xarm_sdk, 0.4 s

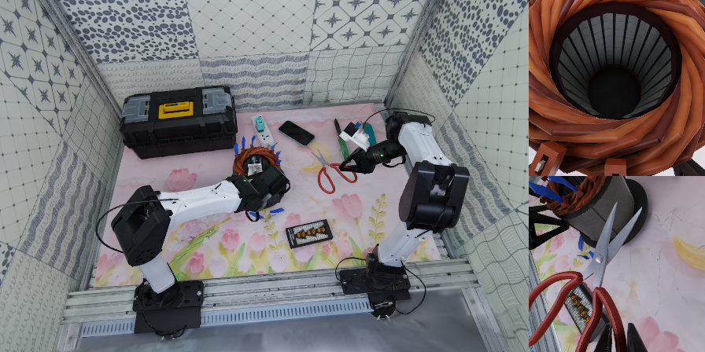R 306 -248 182, 12 73 -67, 73 -52 -44, 10. L 283 23 120, 63 -4 -77, -2 -100 3, 88. Camera -192 20 930, 54 -2 -84, -7 -100 -2
right.set_servo_cartesian([305.7, -248.3, 181.9, -146.8, -36.8, 33.3])
right.set_gripper_position(97)
left.set_servo_cartesian([282.8, 23.1, 120.0, 178.0, -39.2, -0.1])
left.set_gripper_position(847)

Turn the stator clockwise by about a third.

right.set_servo_cartesian([305.7, -248.3, 181.9, -146.9, -36.9, 33.3])
right.set_gripper_position(0)
left.set_servo_cartesian([307.6, 51.4, 119.8, 180.3, -41.3, -34.4])
left.set_gripper_position(850)
